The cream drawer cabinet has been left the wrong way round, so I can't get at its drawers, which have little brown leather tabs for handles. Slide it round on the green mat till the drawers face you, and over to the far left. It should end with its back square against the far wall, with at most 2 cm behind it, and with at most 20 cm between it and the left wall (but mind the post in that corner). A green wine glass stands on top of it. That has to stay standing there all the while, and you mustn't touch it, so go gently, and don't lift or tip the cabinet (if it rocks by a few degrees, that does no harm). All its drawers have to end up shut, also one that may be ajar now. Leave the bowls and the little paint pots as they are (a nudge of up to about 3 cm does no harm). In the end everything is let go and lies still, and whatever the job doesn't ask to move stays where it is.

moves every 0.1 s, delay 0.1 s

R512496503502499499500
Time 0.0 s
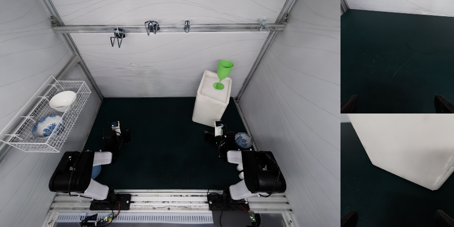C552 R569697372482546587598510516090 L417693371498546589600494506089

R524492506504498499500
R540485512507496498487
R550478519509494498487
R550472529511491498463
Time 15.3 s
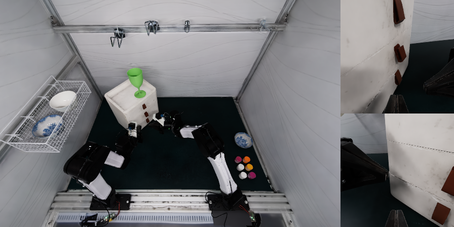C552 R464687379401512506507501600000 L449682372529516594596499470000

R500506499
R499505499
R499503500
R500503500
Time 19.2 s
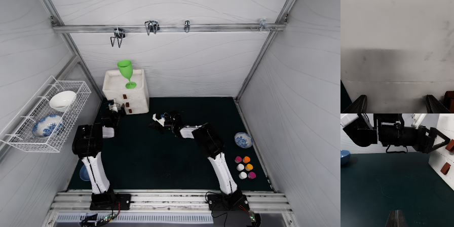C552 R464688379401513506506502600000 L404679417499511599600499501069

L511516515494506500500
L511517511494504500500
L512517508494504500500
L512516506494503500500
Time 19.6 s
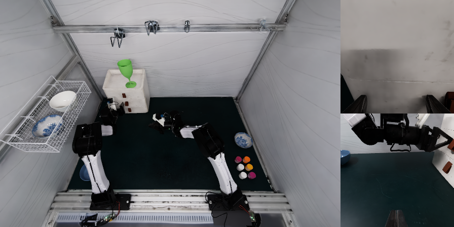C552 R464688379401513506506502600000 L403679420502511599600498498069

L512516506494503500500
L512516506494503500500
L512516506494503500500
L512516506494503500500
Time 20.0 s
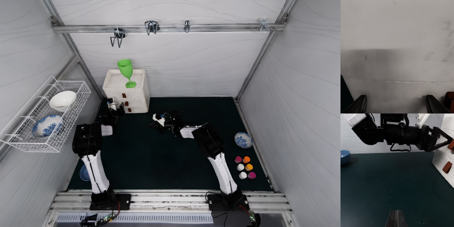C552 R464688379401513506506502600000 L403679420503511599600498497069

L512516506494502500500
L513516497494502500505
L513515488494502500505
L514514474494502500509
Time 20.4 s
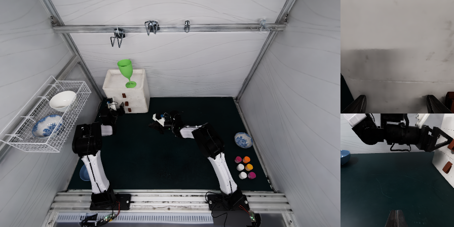C552 R464688379401513506506502600000 L402679419503511599600498497072

L514510461495503500507
L509493457499502501510
L506475461505501502507
L504471469507501503506
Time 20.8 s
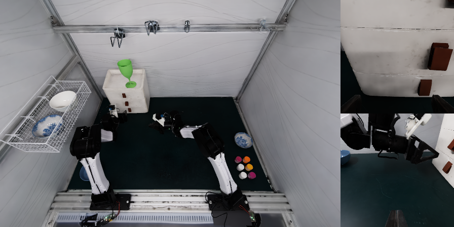C552 R464688379401513506506502600000 L406688408505522597600496496084

L502476474506501502500
L501484484504501502500
L501487491503501502500
L502488495503501502500
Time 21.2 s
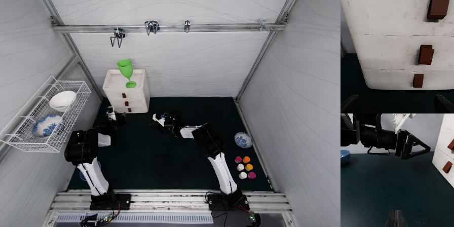C552 R464688378401513506506502600000 L406684401505519598600497495088

L502489496503500502500
L501489496503500502500
L501490496
L501491497
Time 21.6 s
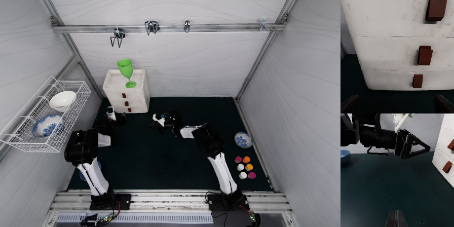C552 R464688378401513506506502600000 L406683401506518598600497495088

L501493498
L501497499
hold
hold
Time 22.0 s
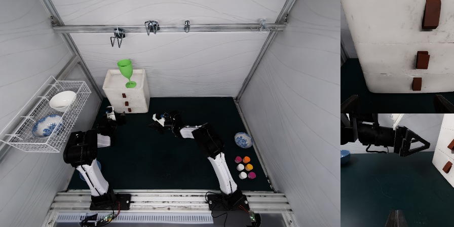C552 R464688378401513506506502600000 L406680400506516599600499495088

hold
R500500501500500500540
R500500500500500500540
R500500500500500500540
R499499500500500500540
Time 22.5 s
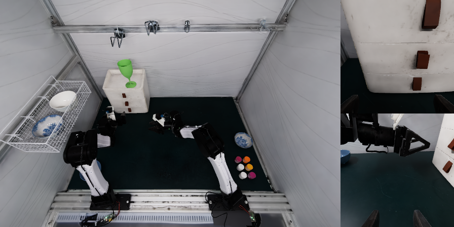C552 R464688378401513506506502600039 L406680400506516599600499494088

R500499500500500500540
R500499501500500500523
R500499501500500500507
hold
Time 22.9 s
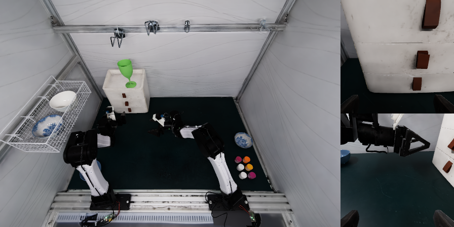C552 R464688378401513506506502600087 L406680400506516599600499494088

hold
hold
hold
hold
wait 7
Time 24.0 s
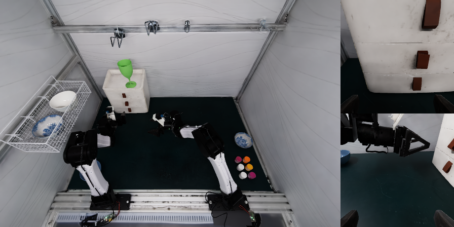C552 R464688379401513506506502600089 L406680400506516599600499494088

hold
hold
hold
hold
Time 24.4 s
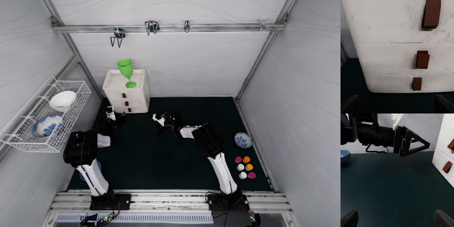C552 R464688379401513506506502600089 L406680400506516599600499494088

hold
hold
hold
hold
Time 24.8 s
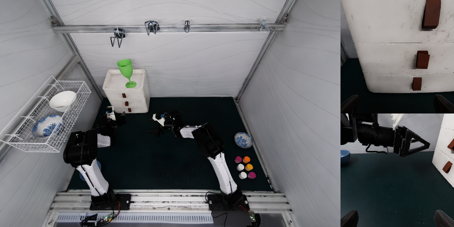C552 R464688379401513506506502600089 L406680400506516599600499494088

done
